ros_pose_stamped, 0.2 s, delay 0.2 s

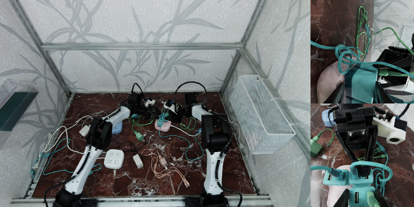R 475 -148 79, 25 76 -59, 95 -31 0, 40. L 492 -97 59, -10 -94 -33, -3 -33 94, 46. Camera -113 -64 902, 64 -1 -77, -1 -100 0
right_pose: {position: {x: 0.4746, y: -0.1479, z: 0.0792}, orientation: {x: -0.722, y: -0.526, z: -0.366, w: 0.263}}
right_gripper: {position: 0.0404}
left_pose: {position: {x: 0.4919, y: -0.0973, z: 0.0589}, orientation: {x: 0.815, y: -0.042, z: -0.033, w: 0.577}}
left_gripper: {position: 0.0456}

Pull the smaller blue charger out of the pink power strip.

right_pose: {position: {x: 0.4718, y: -0.1474, z: 0.0604}, orientation: {x: -0.734, y: -0.521, z: -0.347, w: 0.263}}
right_gripper: {position: 0.0260}
left_pose: {position: {x: 0.4913, y: -0.0921, z: 0.0352}, orientation: {x: 0.831, y: -0.018, z: -0.047, w: 0.554}}
left_gripper: {position: 0.0458}
